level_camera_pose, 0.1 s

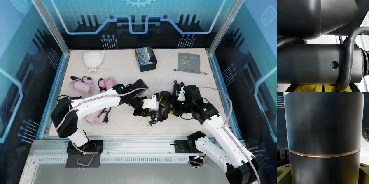R 135 762 353, -69 63 35, 61 77 -19, 65. L 56 790 318, 59 78 -19, -15 -13 -98, 0. Camera 943, 0 87 50, 100 0 0
R534691338431563535561577481065 L514698329559578481485487402000

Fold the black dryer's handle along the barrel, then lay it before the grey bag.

R533691338429563533561577482025 L517695330563576484485492401000
